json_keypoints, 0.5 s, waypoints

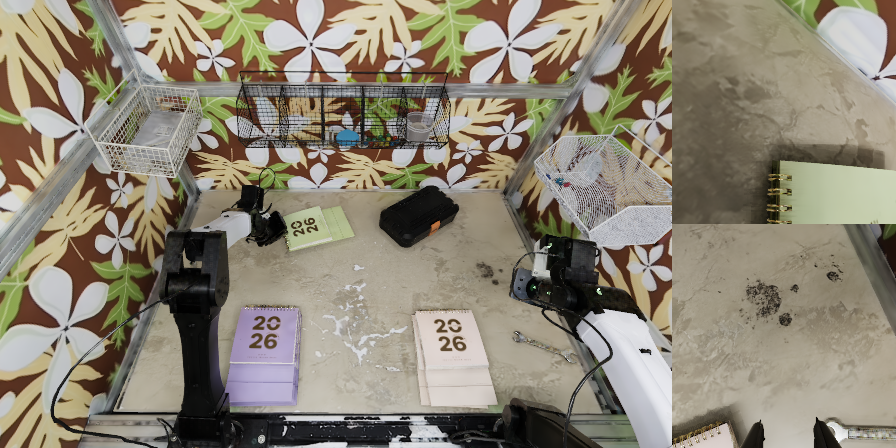R 276 -371 166, 53 -20 -82, -35 -94 0, 29. L 534 227 29, 45 -35 -82, 30 -80 51, 13. Camera -45 62 795, 63 0 -78, 0 -100 0
{"right": {"points": [212.1, -347.5, 264.9, 284.2, -348.5, 165.9, 267.1, -394.3, 166.0]}, "left": {"points": [479.9, 269.6, 127.0, 538.9, 213.9, 37.1, 528.9, 240.3, 20.2]}}

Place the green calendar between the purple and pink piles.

{"right": {"points": [212.1, -347.6, 264.9, 284.1, -348.5, 165.8, 266.9, -394.6, 165.9]}, "left": {"points": [477.9, 274.0, 161.9, 540.0, 221.3, 73.2, 534.8, 237.2, 62.3]}}
